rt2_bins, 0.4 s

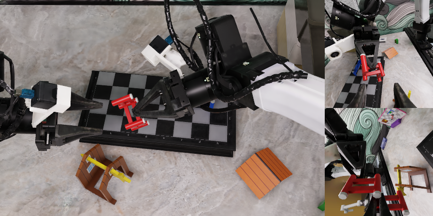R 273 37 202, -27 93 -26, 35 -16 -92, 4. L 245 109 226, 10 -97 -24, -98 -5 -20, 39. Camera -24 -11 731, 50 1 -87, 1 -100 -1

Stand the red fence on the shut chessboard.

0 138 123 116 91 97 160 255 116 132 112 210 122 103 80
